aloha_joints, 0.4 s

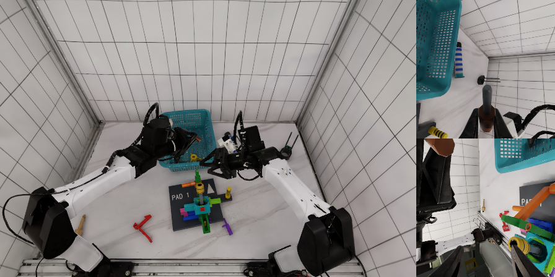R joints 20 82 69 -36 -52 44, 284 -59 251, 9 88 -47, 0 -47 -88, 55. L joints -36 91 75 -6 7 -74, 396 -7 282, 66 -64 -39, 12 -42 90, 15. Camera -123 -60 886, 65 0 -76, 0 -100 0
[-0.634, 1.594, 1.306, -0.102, 0.119, -1.293, 0.16, 0.348, 1.434, 1.200, -0.629, -0.915, 0.764, 0.59]

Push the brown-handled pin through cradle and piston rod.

[-0.633, 1.560, 1.313, -0.042, 0.117, -1.282, 0.00, 0.329, 1.423, 1.190, -0.378, -0.863, 0.504, 0.60]
